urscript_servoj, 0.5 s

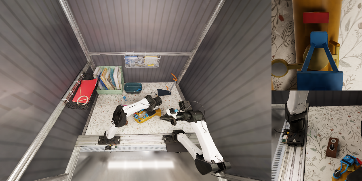R joints 3 44 55 -79 -73 -66, 94 -136 300, 1 96 -28, 100 -2 -2, 0. L joints -62 121 114 -77 -1 -1, 202 -78 141, 5 -9 -100, -87 -50 0, 31. Camera -125 54 897, 63 0 -77, -1 -100 -1
servoj([0.0577, 0.7761, 0.9597, -1.3747, -1.2779, -1.1560]) # right
rq_move(255) # right
servoj([-1.0783, 2.1113, 1.9938, -1.3442, -0.0198, -0.0209]) # left
rq_move(164) # left

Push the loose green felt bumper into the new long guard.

servoj([0.0577, 0.7761, 0.9597, -1.3747, -1.2753, -1.1560]) # right
servoj([-1.0754, 2.1163, 1.9642, -1.3108, -0.0204, -0.0265]) # left
rq_move(255) # left
